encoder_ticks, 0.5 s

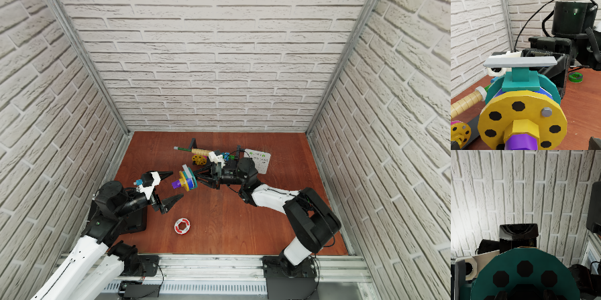R joints 36 92 45 56 -54 94, 254 49 277, -1 100 8, 3 8 -100, 28. L joints -17 35 28 0 41 10, 208 121 291, 51 -85 -9, -86 -50 -9, 93. Camera -112 -58 881, 63 0 -78, 1 -100 0
2463,3097,2558,2681,1431,3119,28,1855,2446,2368,2052,2520,2159,93

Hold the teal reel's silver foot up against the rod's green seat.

2463,3096,2558,2681,1431,3119,17,1767,2564,2369,2187,2427,2128,93
